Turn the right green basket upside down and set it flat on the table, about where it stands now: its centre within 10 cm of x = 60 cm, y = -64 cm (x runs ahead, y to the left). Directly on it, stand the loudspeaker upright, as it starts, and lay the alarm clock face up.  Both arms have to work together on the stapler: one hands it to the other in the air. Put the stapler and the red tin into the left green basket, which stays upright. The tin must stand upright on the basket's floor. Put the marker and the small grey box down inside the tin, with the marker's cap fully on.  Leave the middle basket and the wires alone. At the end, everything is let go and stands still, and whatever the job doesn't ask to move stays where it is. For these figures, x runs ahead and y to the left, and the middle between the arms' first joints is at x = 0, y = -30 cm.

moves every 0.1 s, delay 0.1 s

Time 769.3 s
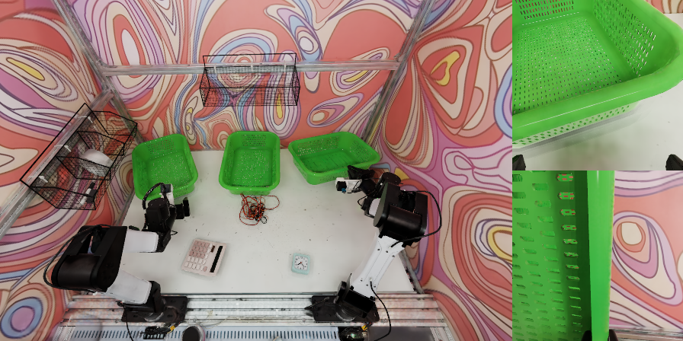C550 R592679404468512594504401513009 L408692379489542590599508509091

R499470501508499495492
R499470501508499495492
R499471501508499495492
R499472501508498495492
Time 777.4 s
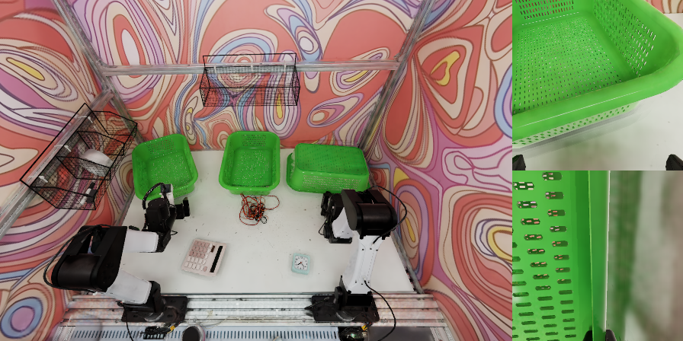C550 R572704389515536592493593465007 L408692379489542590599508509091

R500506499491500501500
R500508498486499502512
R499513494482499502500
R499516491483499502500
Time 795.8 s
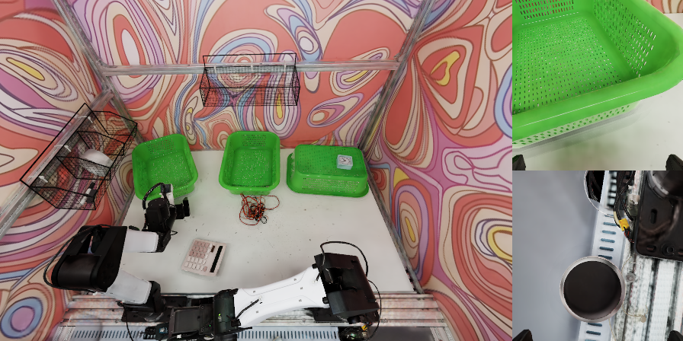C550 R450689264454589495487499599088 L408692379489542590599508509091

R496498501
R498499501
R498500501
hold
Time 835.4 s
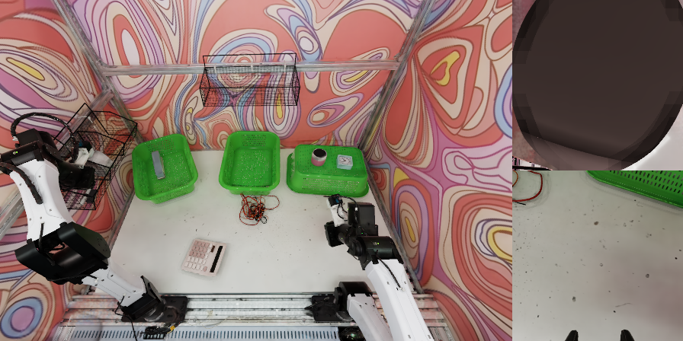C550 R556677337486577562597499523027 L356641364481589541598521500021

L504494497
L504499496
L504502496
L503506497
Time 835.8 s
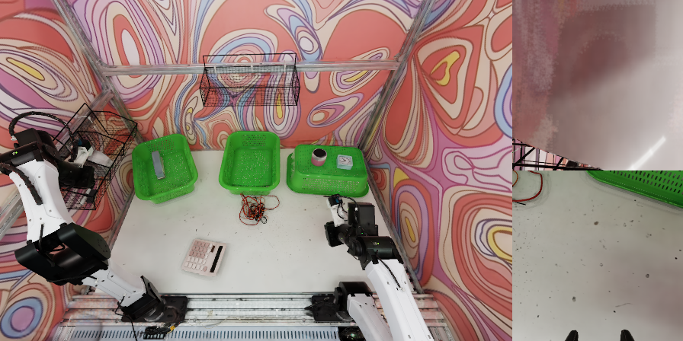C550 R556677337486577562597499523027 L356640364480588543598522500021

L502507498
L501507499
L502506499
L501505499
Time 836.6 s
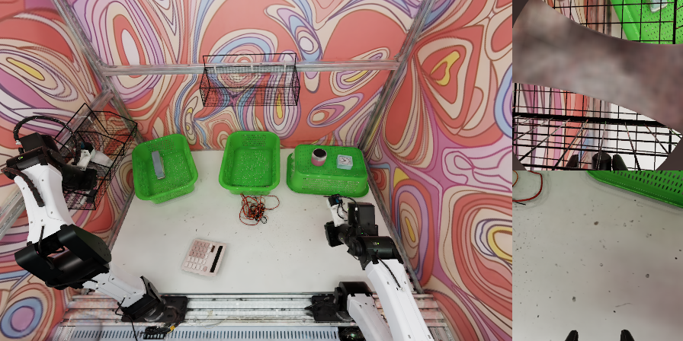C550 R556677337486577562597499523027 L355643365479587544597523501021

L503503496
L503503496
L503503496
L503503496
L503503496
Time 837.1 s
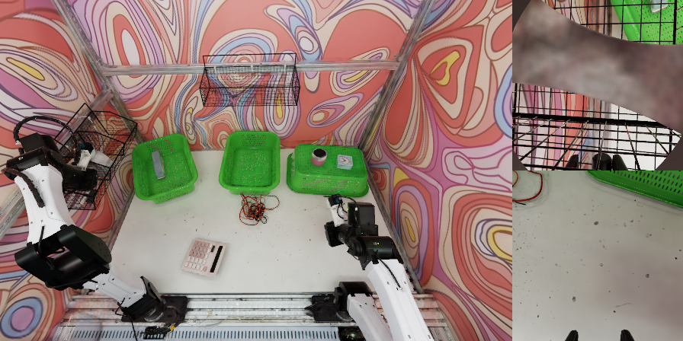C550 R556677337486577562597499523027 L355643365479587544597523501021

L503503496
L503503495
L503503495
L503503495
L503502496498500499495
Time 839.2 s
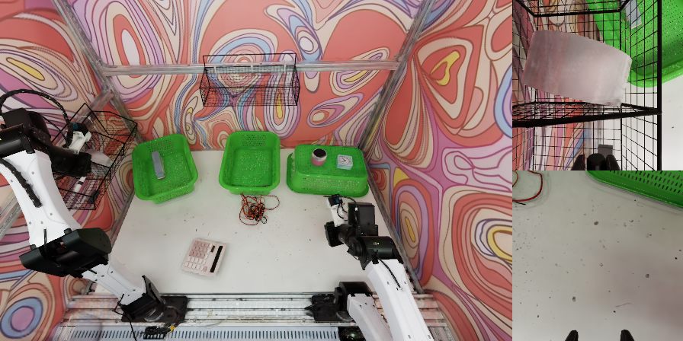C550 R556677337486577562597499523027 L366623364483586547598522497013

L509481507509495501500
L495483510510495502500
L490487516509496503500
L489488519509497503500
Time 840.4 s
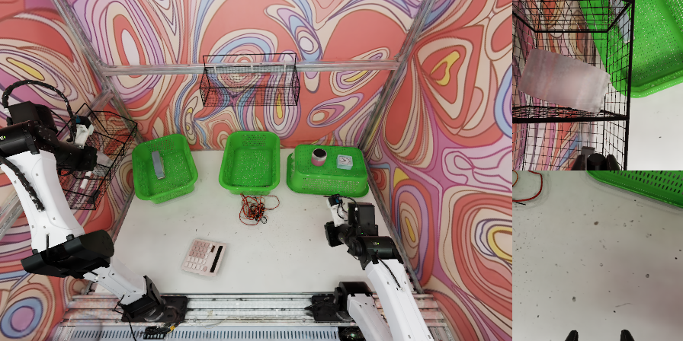C550 R556677337486577562597499523027 L371618365480583552598522502013

hold
L501502499
L502502498
L501501498
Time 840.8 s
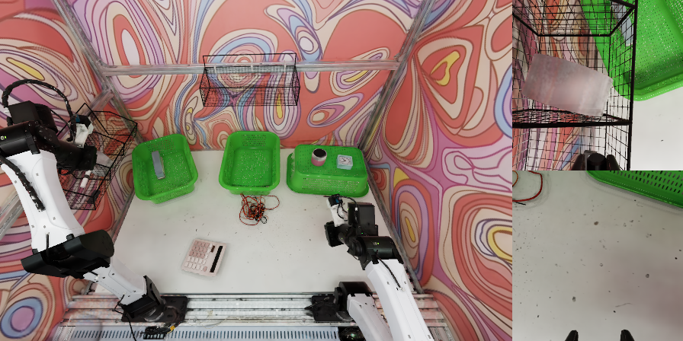C550 R556677337486577562597499523027 L370618366480583553597522503013

L501499498
L501497498
L501497498
L501497498
L501497498
L529499498
L556501499502501500500
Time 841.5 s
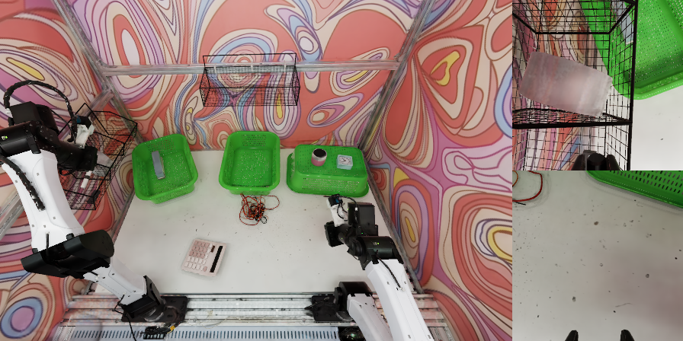C550 R556677337486577562597499523027 L371619366479583552597522503013

L578506503503500499500
L578509507504497499500
L567520517503490497500
L560532525502486496500
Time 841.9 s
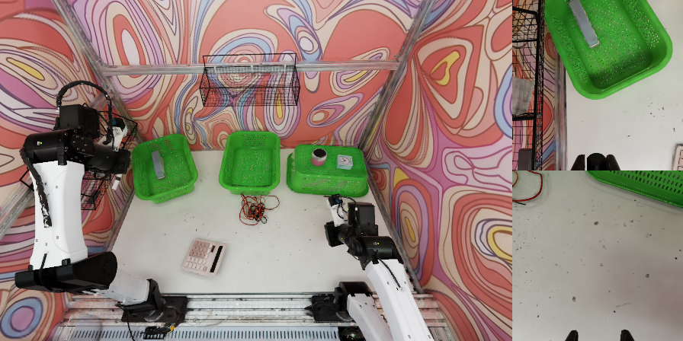C550 R556677337486577562597499523027 L401621365485582555598521495013

L558539528501484495500
L559541527502484495500
L561541524502484494500
L563544519501485494500
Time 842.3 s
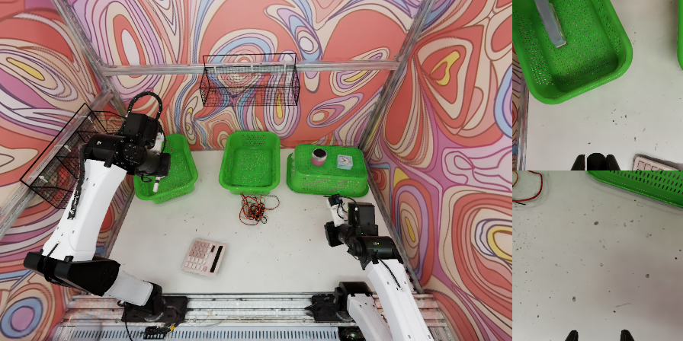C550 R556677337486577562597499523027 L421631369485583553599517501013

L564545513500485495500
L565547508500485495500
L564549502499486496500
L563551497499486496500
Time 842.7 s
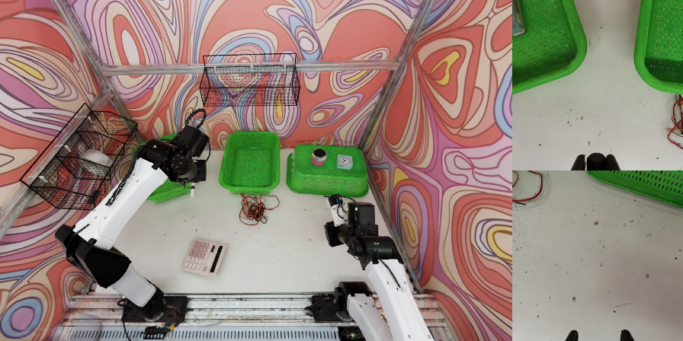C550 R556677337486577562597499523027 L447646370487585551599510509012

L562552492498487497500
L561554488498487497500
L559555483498488498500
L557556478497488499500
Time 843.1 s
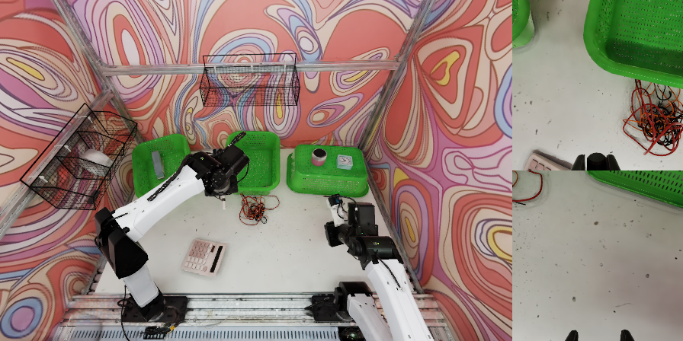C550 R556677337486577562597499523027 L469660365488587548599504516012

L555556473497489499500
L554555470497489499500
L553552466497489499500
L553550463498489499500
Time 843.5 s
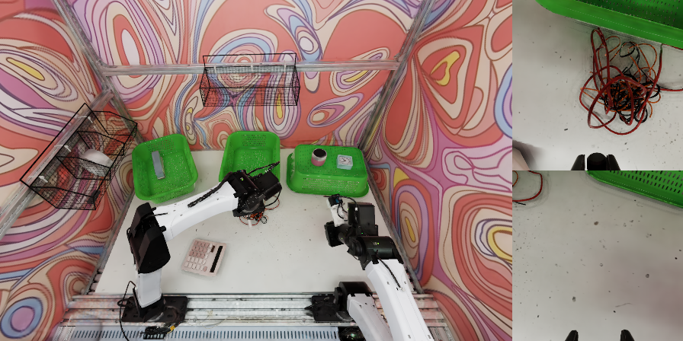C550 R556677337486577562597499523027 L486675355488589544598503521012

L548552462497490499500
L541556462497491500500
L523561473497492502500
L511564484497494502500
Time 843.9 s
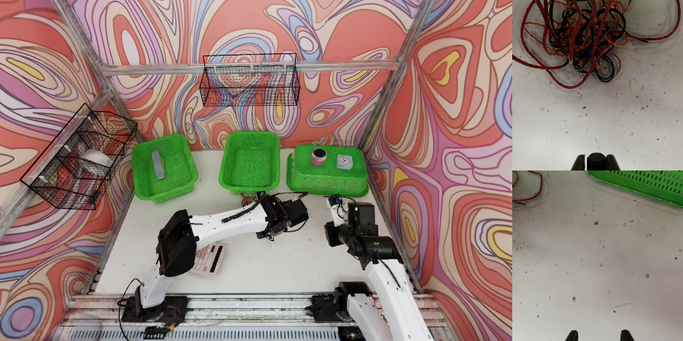C550 R556677337486577562597499523027 L503689343489590542596499527012

L500554493498495503500
L494545496498497504500
L495536497498498504500
L493533497498499505500
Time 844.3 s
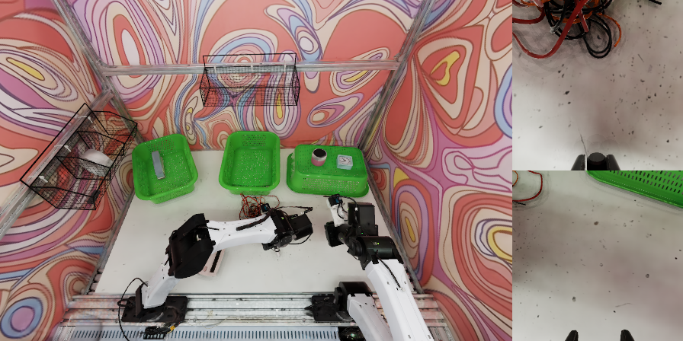C550 R556677337486577562597499523027 L506702340489590542595497530012

L492529497498499506500
L489526495497500507500
L488521495497500507500
L488519495497500508500
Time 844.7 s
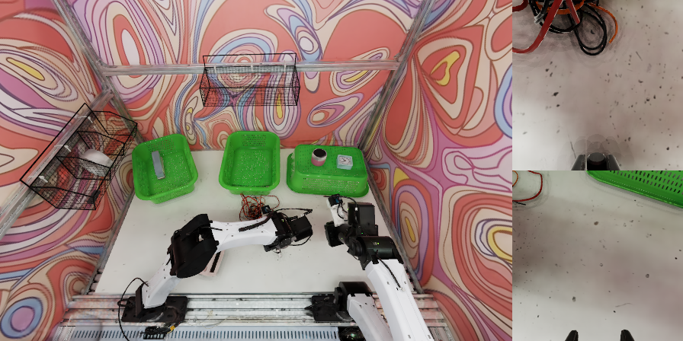C550 R556677337486577562597499523027 L507705341491590542595495531012

L487517495497500508500
L487517495497500508500
L488515495497500507500
L489510495497500506500
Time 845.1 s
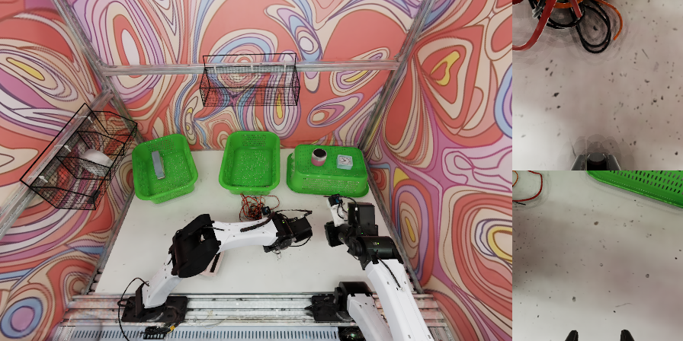C550 R556677337486577562597499523027 L506708341489590542595497531013

L491507496498500505500
L492506497498500504500
L494506497498500504500
L495504498
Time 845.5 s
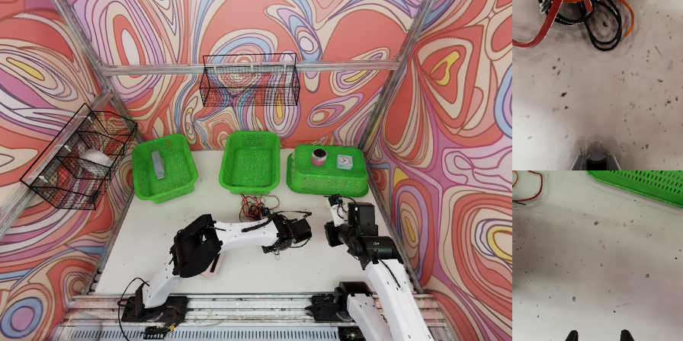C550 R556677337486577562597499523027 L505709340486590541595500531012

L497502498
hold
hold
hold
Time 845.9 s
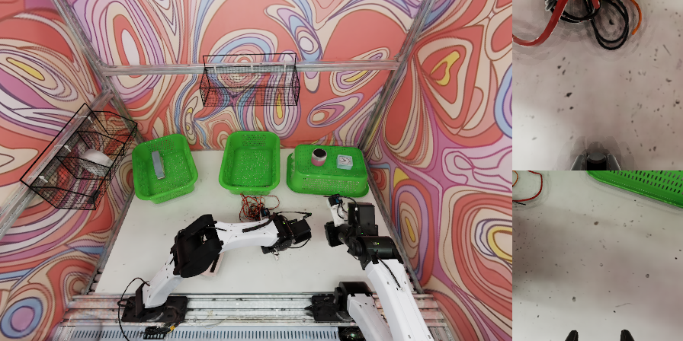C550 R556677337486577562597499523027 L504709340485590540595501532012

hold
hold
hold
hold
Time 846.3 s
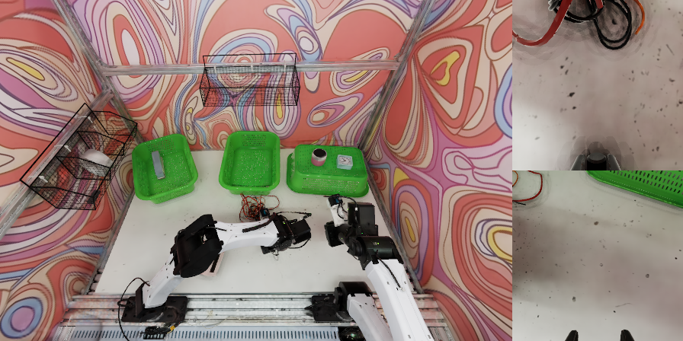C550 R556677337486577562597499523027 L504709340485590540595502532012

L501501500500500500520
L501500500500501500520
L502500501500500499513
L505496502501500497500
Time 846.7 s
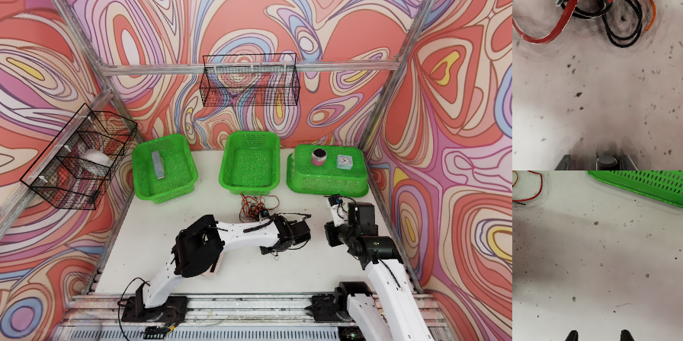C550 R556677337486577562597499523027 L503710339482590539595505531031

L506496502501500496500
L506497502501500497500
L506479502501501497500
L505462502501500497500
L495441504501501497500
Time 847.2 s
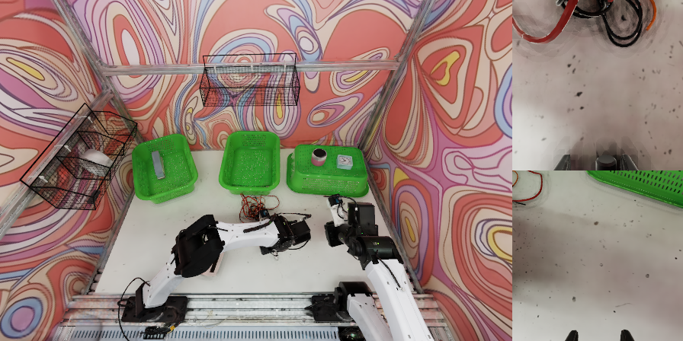C550 R556677337486577562597499523027 L503709339482591538595505531031

L484425506502502497500
L462418513504507497500
L448417523505511496500
L436425526506516498500
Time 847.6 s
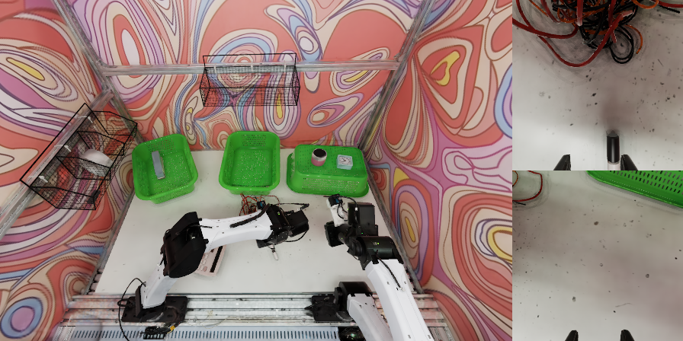C550 R556677337486577562597499523027 L495691341486591539596503527031

L436432526506519499500
L440437521507522499500
L443437517507523499500
L443436512508524499500
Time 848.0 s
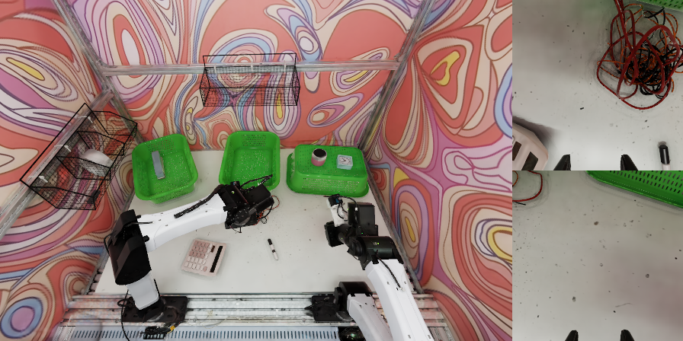C550 R556677337486577562597499523027 L473673349492590543599503513031

L443435509508524499500
L440438502507523500500
L438441498506522502500
L436446494506520504500
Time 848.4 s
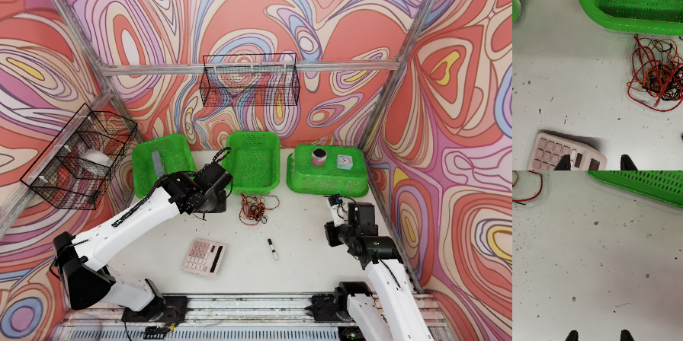C550 R556677337486577562597499523027 L456656352502588548600499498031

L435447492506518504500
L435446492507515504500
L433445492507512504500
L432449492507510505500
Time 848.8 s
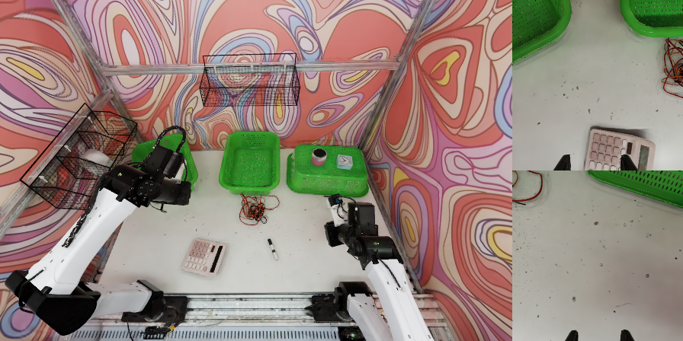C550 R556677337486577562597499523027 L433643352503587549599503489031

L432453493507508505500
L432458493507506506500
L433460494508505506500
L438466498507503507500
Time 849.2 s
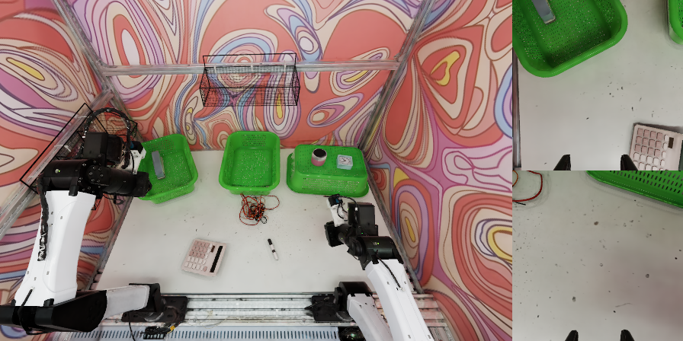C550 R556677337486577562597499523027 L406630352498586552599507493031

L442472502506502507500
L445477504506499507500
L444478505507495507500
L443479506508492508500
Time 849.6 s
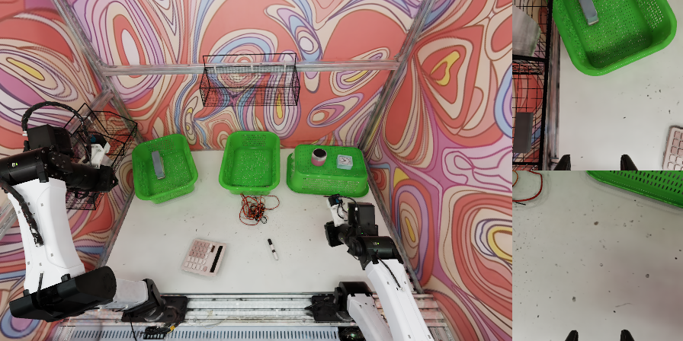C550 R556677337486577562597499523027 L382625353489585551599511502031

L441478507508490509500
L460479507508494508500
L479480507509498507500
L494480506509501507500
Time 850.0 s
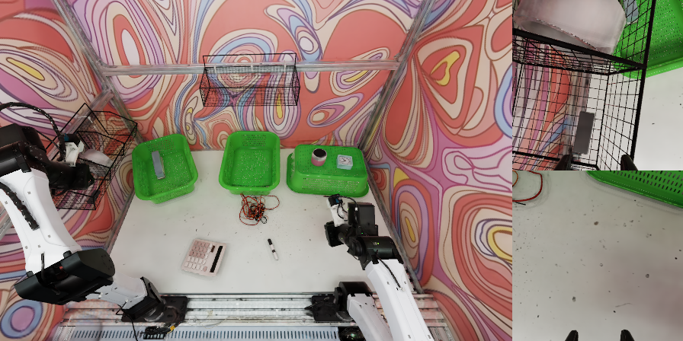C550 R556677337486577562597499523027 L368625354482585549598514511031

L497479505509502507500
L498480504509502506500
L498480504508501506500
L499481503508501505500
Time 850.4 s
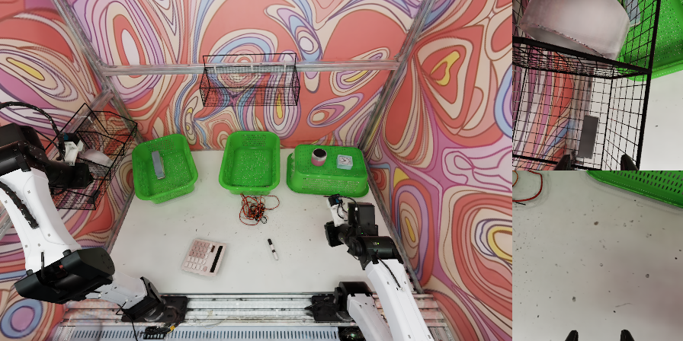C550 R556677337486577562597499523027 L367624354482584551598515511031

L499484501506500504500
L500489500504500503500
L500495500
hold
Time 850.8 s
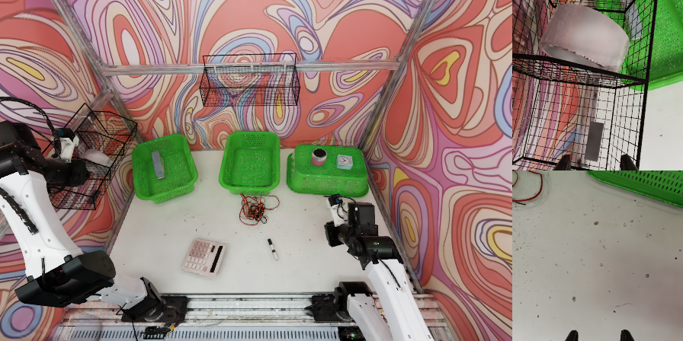C550 R556677337486577562597499523027 L367619355478580556598519511031

L499503500
L499503500
L499503500
L499503500
L500503500
L500503500
L500503500
L499503500
L500503500
L497511503493503501500
L495519505488506502500
L492526507482508503500
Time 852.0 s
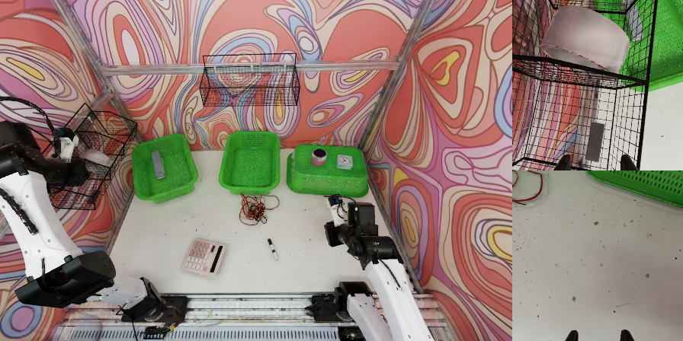C550 R556677337486577562597499523027 L367620355478580556598519510031

L492529507480510504500
L495529505479511505500
L496529501478511505500
L497527496480508504500
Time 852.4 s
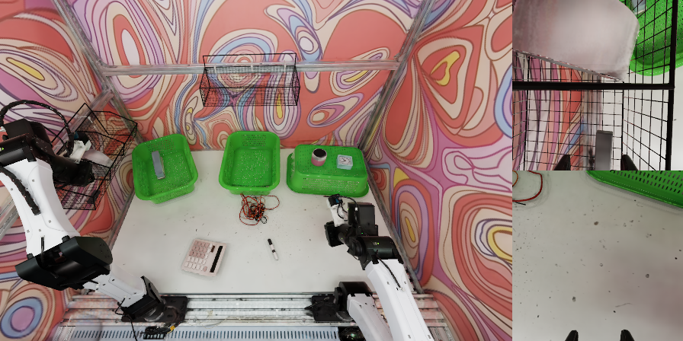C550 R556677337486577562597499523027 L364630359480589540597523496031

L497525494482506502500
L498523491485504501500
L500519492487503500500
L502515493490503500500
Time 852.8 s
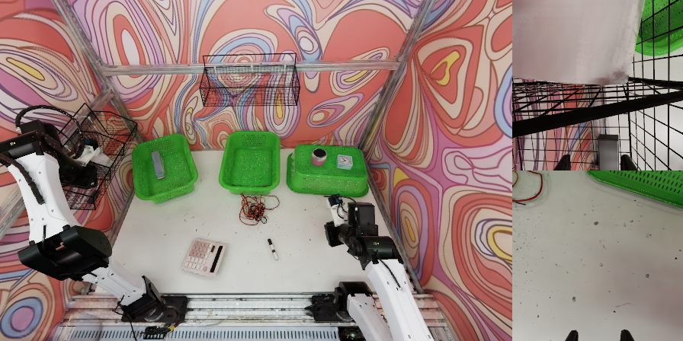C550 R556677337486577562597499523027 L362636359479593531596525489031

L503510495493502500500
L503512496494502499500
L503513497495501499500
L502514497496501500500
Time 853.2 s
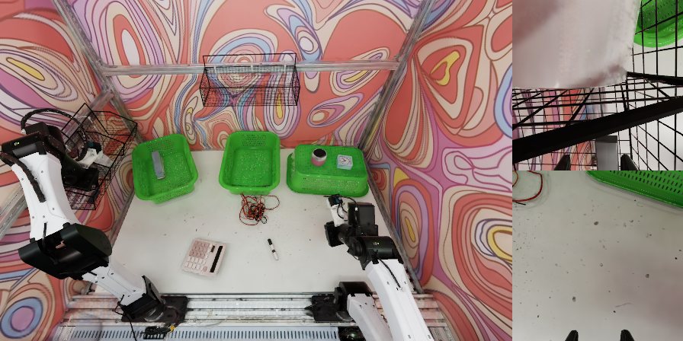C550 R556677337486577562597499523027 L362639358481595526596523487031

L501511499
L501507499
L501502499501501502495
L502502497500501501495
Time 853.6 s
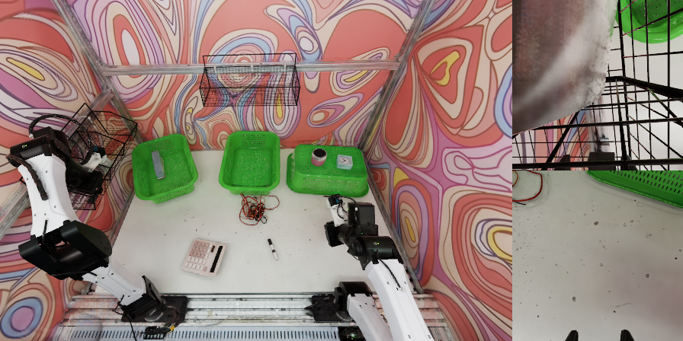C550 R556677337486577562597499523027 L362644359481595525596523486030

L502500496499501501494
L503499495
L502499495
L503499495
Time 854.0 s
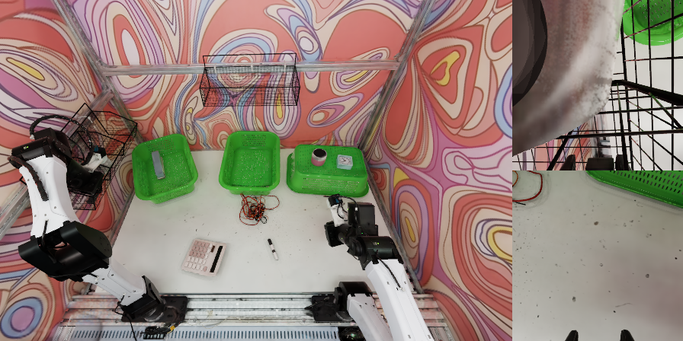C550 R556677337486577562597499523027 L362644359481595526596523486025

L503499495
L503499495
L503499495
L503499495
L502499495
L502500496
L502500496
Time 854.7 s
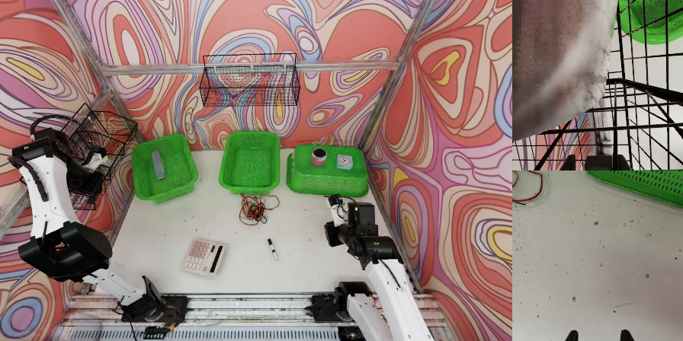C550 R556677337486577562597499523027 L362644359480595526596524485025

L501501496
L501501496
L501501497
L501500498
L500500498
L500500498
L500500498
L501500498
L501500498
L501500498
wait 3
L501500498500500500495
L501500498500500500495
L501500498500500500492
L500501501500500500492
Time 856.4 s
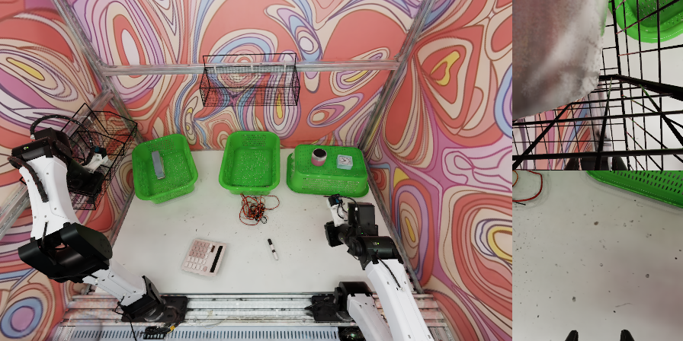C550 R556677337486577562597499523027 L363643358480595525596524485019

L498502504500500500492
L497502504501500500494
L497502504501500500495
L497502504501500500495
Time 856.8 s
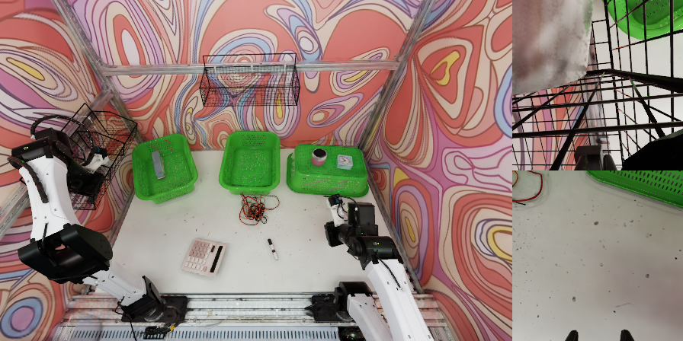C550 R556677337486577562597499523027 L363643357481595525596524484007

L497502504500500500495
L497503504
L497503503
L497502503
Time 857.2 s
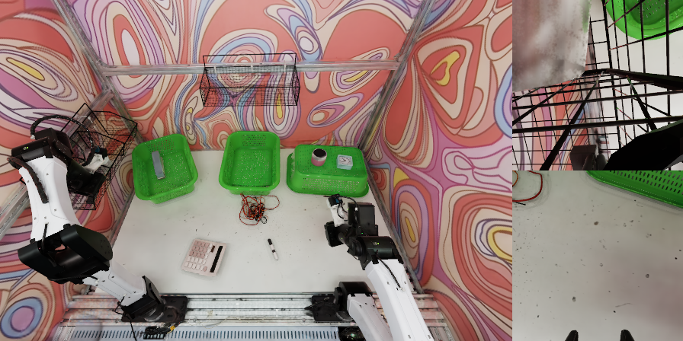C550 R556677337486577562597499523027 L364643357481595525596523484000

L498489503502500501506
L499475503504500501500
L503456503510499505500
L508441502517499508500
L522437500522499506500
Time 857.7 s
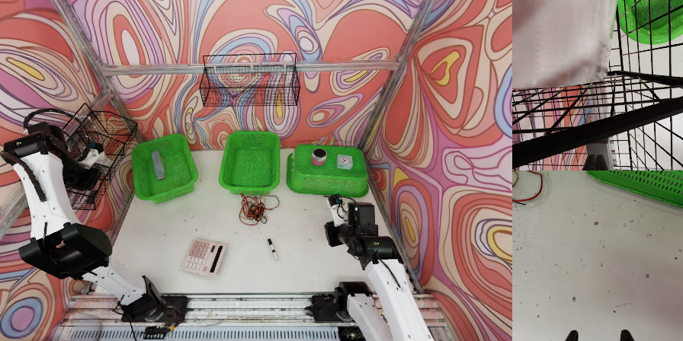C550 R556677337486577562597499523027 L362636358478594528595527486000

L533434499527499503500
L530448500522500501500
L523463501517501499500
L513480504510501498500
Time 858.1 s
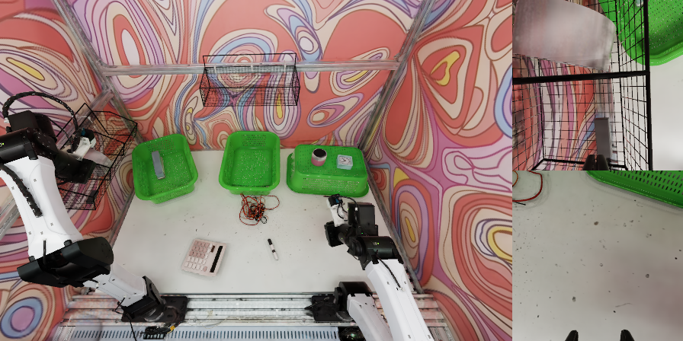C550 R556677337486577562597499523027 L368620356472585545594534493000

L509490506507501497500
L508491507506501498500
L508490507507501498500
L507491507506502499500
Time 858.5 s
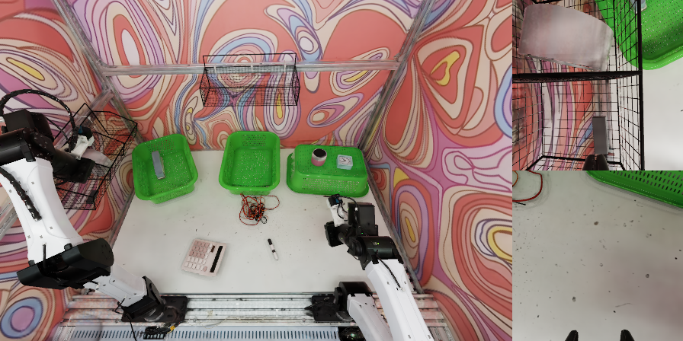C550 R556677337486577562597499523027 L369620356474585545594532493000

L504492505505501500500
L502493504504501501500
L500493502503500501500
L500495500
